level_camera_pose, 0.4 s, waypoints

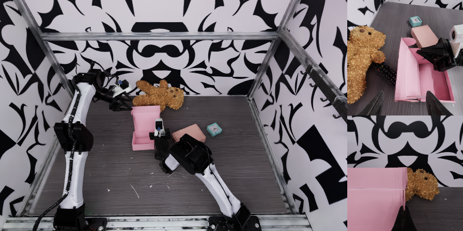R -63 767 581, -6 -15 99, 100 0 6, 1. L -207 679 619, 81 59 7, 12 -4 -99, 60. Camera 878, 1 78 63, 100 -1 0
R484692395494485599600500506001 L448670405581559507512496401060

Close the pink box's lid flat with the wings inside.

R483692396493485599600500507000 L449672404578563505513491401060
